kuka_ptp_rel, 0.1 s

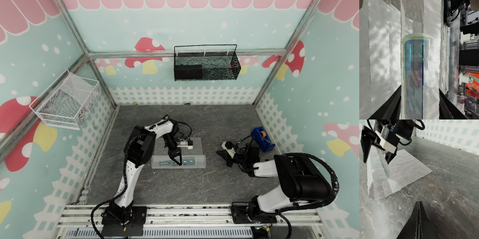R joints -4 94 18 36 -52 -32, 300 -190 45, 51 76 -40, 83 -56 -1, 0. L joints -29 136 101 -84 41 62, 255 43 35, -63 -41 -66, -72 0 69, 54. Camera -58 45 796, 63 0 -77, -1 -100 0

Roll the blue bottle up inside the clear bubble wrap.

R: PTP_REL {A1 -0.21, A2 0.14, A3 0.04, A4 0.04, A5 -0.46, A6 -0.22}
L: PTP_REL {A1 0.03, A2 -0.14, A3 0.95, A4 -1.21, A5 0.01, A6 0.05}
L: GRIP(42.3)
